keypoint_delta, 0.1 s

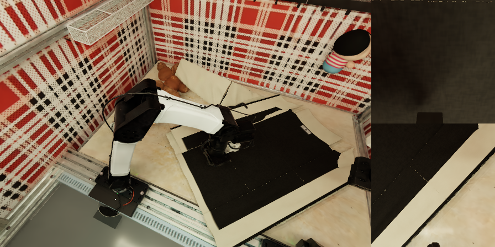R 438 464 175, 16 91 37, 92 0 -39, 0. L 99 642 304, -3 100 0, 41 1 -91, 17. Camera 700, 0 80 60, 100 0 0

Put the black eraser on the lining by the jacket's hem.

R500500500500500500500500500 L507513497499500512511501485
